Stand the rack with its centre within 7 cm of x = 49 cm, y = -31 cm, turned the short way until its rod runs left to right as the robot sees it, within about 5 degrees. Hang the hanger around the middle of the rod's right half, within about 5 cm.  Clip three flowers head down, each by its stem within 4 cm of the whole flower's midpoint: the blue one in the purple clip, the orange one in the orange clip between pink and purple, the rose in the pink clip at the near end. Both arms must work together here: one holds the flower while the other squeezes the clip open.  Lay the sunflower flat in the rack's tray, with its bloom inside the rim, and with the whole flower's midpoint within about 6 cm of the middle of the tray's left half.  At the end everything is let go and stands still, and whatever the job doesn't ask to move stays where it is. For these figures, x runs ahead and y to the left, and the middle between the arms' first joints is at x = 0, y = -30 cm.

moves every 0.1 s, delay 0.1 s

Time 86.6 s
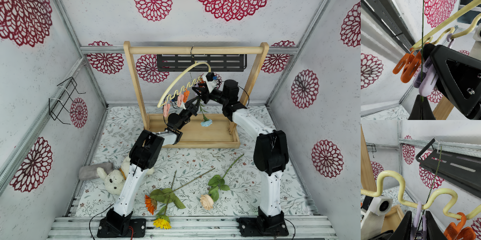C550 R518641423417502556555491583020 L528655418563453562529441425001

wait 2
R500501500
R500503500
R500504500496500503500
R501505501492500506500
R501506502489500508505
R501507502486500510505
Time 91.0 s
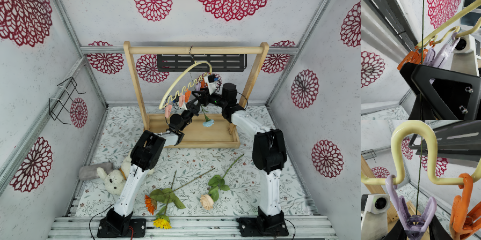C550 R519650424416506554554521581028 L529656418560454565530438428001

R500475497507500502500 L500496497
R500476497506500502500 L499496498
R500478497506500502500 L498496498
R500481497505500501500 L498496498
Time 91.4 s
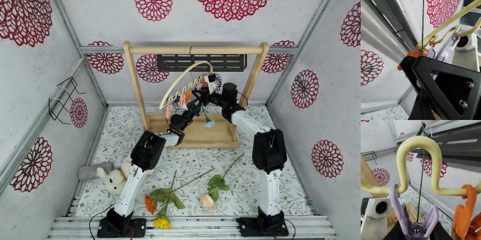C550 R519648424416504555554519582028 L530656418561454565529437428001

R500484497503500501500 L498496498
R500486497 L498497498
R500488497 L498497499
R499490496 L499497499
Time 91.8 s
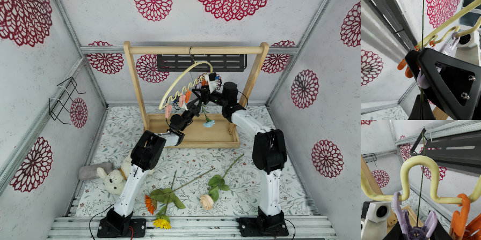C550 R519646425417502556555517582028 L530656417561453564529437428001

R499493497 L499497499
R499495497 L499497500
R499498498 L499497500
L500496500
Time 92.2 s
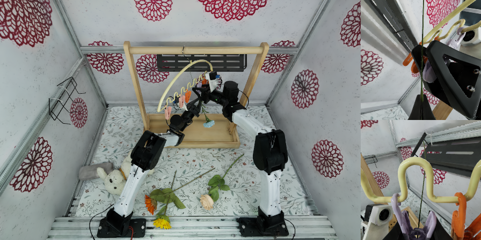C550 R519643424417501556555516582028 L529656417561453564529437428001

R499502500 L499496500
R500504501 L499496500
R501504502 L499495499
R501504502 L499495499
